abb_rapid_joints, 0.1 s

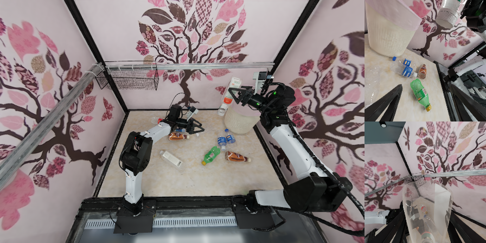R joints -2 82 79 11 -48 24, 421 -196 464, 69 72 9, 71 -64 -30, 63. L joints -26 118 87 4 70 -8, 378 -60 224, -14 -98 -17, -83 2 55, 89. Camera -55 59 799, 64 -1 -77, -2 -100 0
T_ROB_R: MoveAbsJ [-2.0,82.4,79.2,11.2,-48.2,23.8], vmax, fine, tool0;
T_ROB_R: g_MoveTo 63.0;
T_ROB_L: MoveAbsJ [-26.4,117.6,86.6,3.5,70.1,-8.3], vmax, fine, tool0;
T_ROB_L: g_MoveTo 88.9;

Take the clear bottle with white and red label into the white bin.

T_ROB_R: MoveAbsJ [-5.7,89.3,99.2,-11.8,-38.7,12.5], vmax, fine, tool0;
T_ROB_R: g_MoveTo 35.7;
T_ROB_L: MoveAbsJ [-26.5,107.6,85.8,-29.3,58.7,27.6], vmax, fine, tool0;
T_ROB_L: g_MoveTo 89.4;
